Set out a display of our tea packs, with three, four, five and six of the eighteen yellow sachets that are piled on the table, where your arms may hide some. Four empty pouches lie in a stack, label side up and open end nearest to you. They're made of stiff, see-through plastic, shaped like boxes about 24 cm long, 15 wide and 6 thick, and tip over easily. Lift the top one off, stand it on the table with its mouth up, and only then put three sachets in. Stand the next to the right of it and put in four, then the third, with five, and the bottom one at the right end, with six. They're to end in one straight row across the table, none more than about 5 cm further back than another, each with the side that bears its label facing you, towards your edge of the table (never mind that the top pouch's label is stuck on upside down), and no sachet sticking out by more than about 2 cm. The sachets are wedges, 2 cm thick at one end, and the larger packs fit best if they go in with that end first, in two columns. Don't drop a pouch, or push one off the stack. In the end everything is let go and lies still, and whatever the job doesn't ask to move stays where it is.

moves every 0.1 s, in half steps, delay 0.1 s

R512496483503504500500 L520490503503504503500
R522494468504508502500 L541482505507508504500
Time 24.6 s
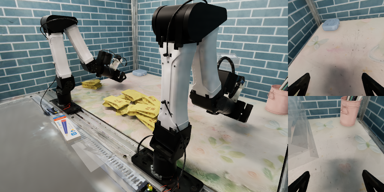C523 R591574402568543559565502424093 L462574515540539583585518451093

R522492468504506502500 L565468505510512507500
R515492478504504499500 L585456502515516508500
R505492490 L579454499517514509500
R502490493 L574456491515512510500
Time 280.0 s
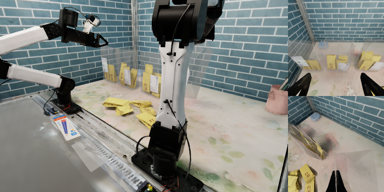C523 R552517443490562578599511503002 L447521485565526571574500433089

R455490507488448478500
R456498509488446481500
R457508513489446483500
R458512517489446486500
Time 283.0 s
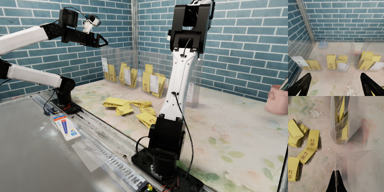C523 R537537449456582537568503573001 L447521485565526571574500433089

hold
hold
R500498500500500500540
R500498500500500500540
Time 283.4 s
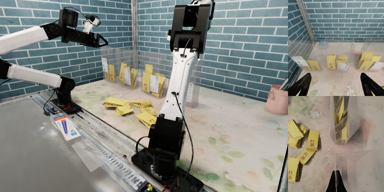C523 R537537449456581538568504573008 L447521485565526571574500433089

R500496497501500499528
R500490497
R500488497
R499488496
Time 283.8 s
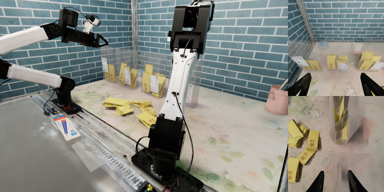C523 R537539450455582537568505573042 L447521485565526571574500433089

R499490496
R500490497
R500478497506500495500
R500466497509500492500
R501452499513500488500
R503440500517500484500
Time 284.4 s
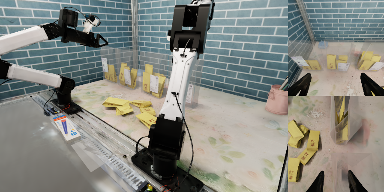C523 R536537449456581538568503573042 L447521485565526571574500433089

R507428502520502478500
R508424500522502477500
R493442487512504478500
R478464474502506482500
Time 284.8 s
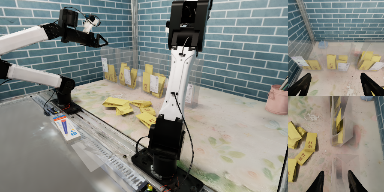C523 R536527449462580545567491573042 L447521485565526571574500433089

R467474454493510481500
R469472444492512480500
R483474453495514480500
R486488444492516480509
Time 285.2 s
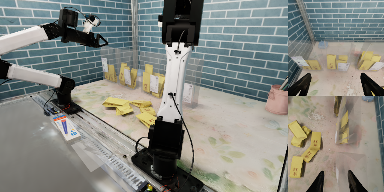C523 R528521442468583545567486573042 L447521485565526571574500433089

R483508436486518480509
R481520433484518480505
R484538451488516481507
R491558467488514484507
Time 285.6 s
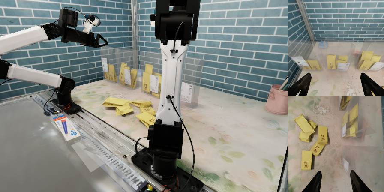C523 R522521430476588540569486571052 L447521485565526571574500433089

R495578477486514485505
R506558497492512488500
R504554499496510490508
R502554496499510490507
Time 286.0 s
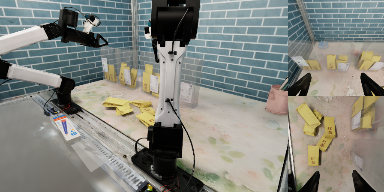C523 R518532423481593532571491570059 L447521485565526571574500433089

R492570483495510489500
R496548493497508491500
R499546493500508489507
R499552487502510490507
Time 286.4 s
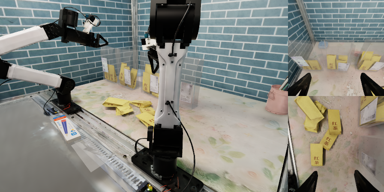C523 R515541419483595527572493569066 L447521485565526571574500433089

R491568470499508487500
R498546483502508490500
R497544489503510489508
R497550489506510489508
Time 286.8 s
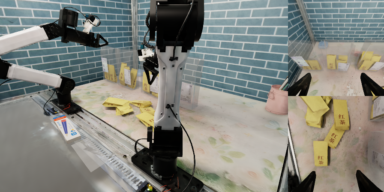C523 R512551413486596525573493568074 L447521485565526571574500433089

R489568471502510487500
R498548483503510489500
R499546490505510490507
R499552493506512489507
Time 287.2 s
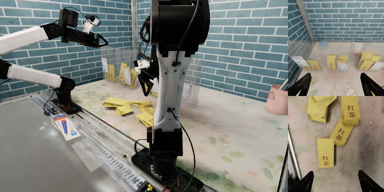C523 R509560406489597523574493567080 L447521485565526571574500433089

R492570477503510489500
R499550487502508490500
R503552497499510490500
R504554504496510490500
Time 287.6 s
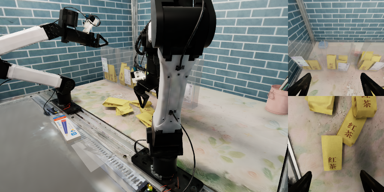C523 R506569401492598521575492566085 L447521485565526571574500433089

R502568496489508488500
R504562496489506488500
R508552503488506490500
R511544509488504490500
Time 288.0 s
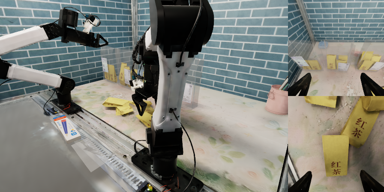C523 R505578399495599515576494565085 L447521485565526571574500433089

R511544509486504491500
R511532509489502491500
R510524510493502493500
R510520513493502493500
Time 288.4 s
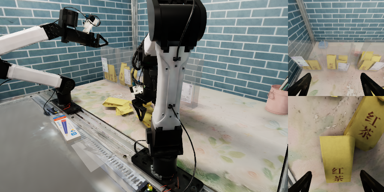C523 R505583399496600508576498564085 L447521485565526571574500433089

R510522513493502493500
R510518513493502493500
R508516514495502494500
R508516514493502493500
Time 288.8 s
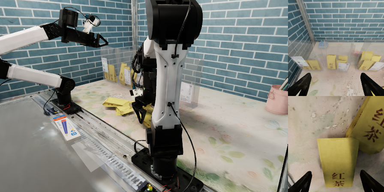C523 R505586399497600504577500564085 L447521485565526571574500433089

R510514513496502493500
R510510510497500494500
R510506510499500493500
R510504510500500494500
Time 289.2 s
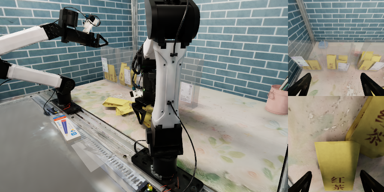C523 R505587399497600501577501564085 L447521485565526571574500433089

R510504510500500494500
R510504510500500494500
R508504509
R507502507
R506500503
hold
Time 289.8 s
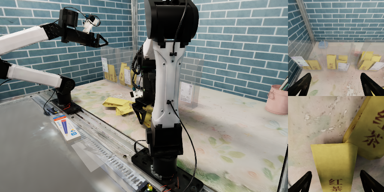C523 R506588400499600501577500564085 L447521485565526571574500433089

hold
hold
hold
R500500500500500500460
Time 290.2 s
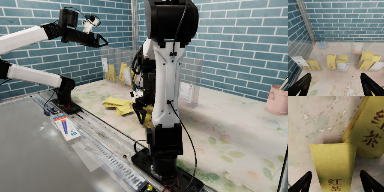C523 R506588401499600502577499564085 L447521485565526571574500433089

R500500500500500500460
R500500500500500500472
R500500500500500500486
R500500500500500500487
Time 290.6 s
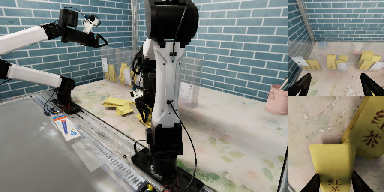C523 R506588401499600502577499564053 L447521485565526571574500433089

R500500500500500500487
R500486500507500502490
R500470500516500502490
R500446503527502502490
R501428504537502504490
R508424514541510503490
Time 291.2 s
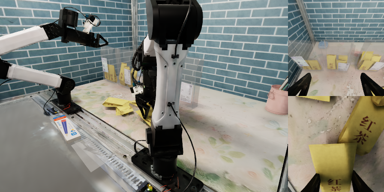C523 R506580402498599514577493564053 L447521485565526571574500433089

R513428523542516501490
R517432533541522500490
R523432542544528500490
R527428549545530501490
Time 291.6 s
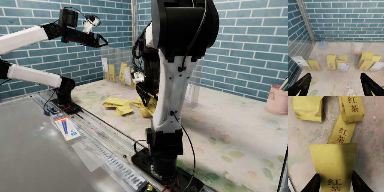C523 R507569407499594535580480556053 L447521485565526571574500433089

R530420557548534501490
R531412562551534501490
R531402567555534503490
R532394569558534503490
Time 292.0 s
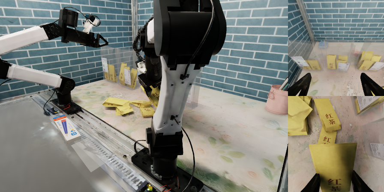C523 R511559413505585552587470540053 L447521485565526571574500433089

R535388569561536503490
R535386569561534503490
R536384568564534503490
R536380568565534505490
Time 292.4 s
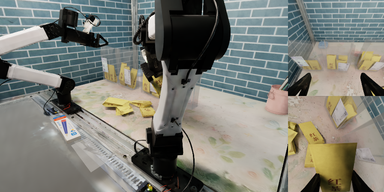C523 R515548422514572568591463520053 L447521485565526571574500433089

R536376565568534505490
R536372565569532506490
R536368562569532506490
R535364558571530508490
